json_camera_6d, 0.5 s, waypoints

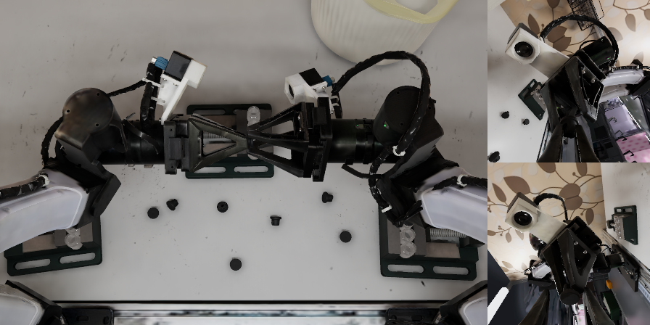R 17 -28 709, -100 -1 1, 0 57 82, 32. L -8 -26 713, 100 0 0, 0 19 -98, 11. Camera 878, -1 -33 -94
{"right": {"position": [0.017, -0.028, 0.709], "rotation": [0.010, -0.823, 0.568, 0.000, 0.568, 0.823], "gripper": 0.032}, "left": {"position": [-0.008, -0.026, 0.713], "rotation": [-0.001, -0.982, -0.187, -0.001, 0.187, -0.982], "gripper": 0.011}}

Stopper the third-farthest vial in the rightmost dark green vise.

{"right": {"position": [0.021, -0.029, 0.712], "rotation": [0.011, -0.817, 0.577, 0.007, 0.577, 0.817], "gripper": 0.033}, "left": {"position": [-0.008, -0.026, 0.713], "rotation": [-0.001, -0.982, -0.187, -0.001, 0.187, -0.982], "gripper": 0.000}}
